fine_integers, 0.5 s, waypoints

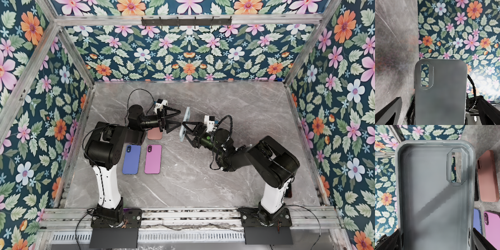R 338 20 165, 55 84 -3, -3 -2 -100, 74. L 392 54 163, 13 -99 -1, 2 -1 100, 94. Camera -121 10 970, 51 0 -86, -1 -100 -1
33756,2017,16542,-15492,4753,-4397,7430,39243,5425,16340,15767,1216,843,9417

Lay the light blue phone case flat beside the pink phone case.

33762,2019,16554,-15478,4754,-4400,5808,38422,2033,16420,15759,1244,896,9519
